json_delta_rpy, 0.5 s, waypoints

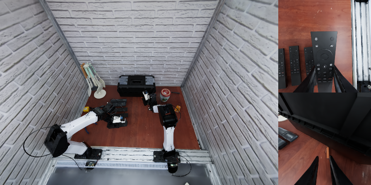R 518 -128 67, 73 50 -46, 55 -83 -2, 28. L 205 90 113, -1 -45 -89, -100 -2 2, 41. Camera -112 -102 932, 63 2 -77, 3 -100 -1

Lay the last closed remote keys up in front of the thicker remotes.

{"right": {"position": {"x": 18.5, "y": -2.3, "z": -28.7}, "rotation": {"roll": -1.6, "pitch": 0.9, "yaw": -2.0}}, "left": {"position": {"x": -1.0, "y": 15.9, "z": -47.2}, "rotation": {"roll": 19.4, "pitch": -0.4, "yaw": 4.9}, "grip": 0.32}}
